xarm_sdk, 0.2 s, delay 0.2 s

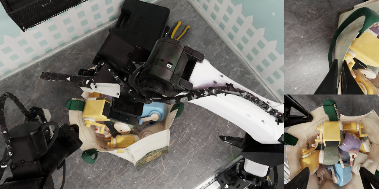R 346 -50 277, 25 30 -92, 75 -66 -1, 86. L 370 91 189, 47 -47 -74, -5 -86 51, 5. Camera 160 1 820, 29 -18 -94, -53 -85 0
right.set_servo_cartesian([346.2, -50.1, 276.6, -179.3, -22.9, 48.5])
right.set_gripper_position(775)
left.set_servo_cartesian([370.0, 91.2, 189.2, 145.3, -25.1, 13.2])
left.set_gripper_position(44)

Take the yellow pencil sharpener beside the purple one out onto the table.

right.set_servo_cartesian([362.1, -31.7, 250.0, -178.1, -25.6, 46.8])
right.set_gripper_position(771)
left.set_servo_cartesian([371.1, 93.3, 190.2, 135.7, -21.8, 18.8])
left.set_gripper_position(0)
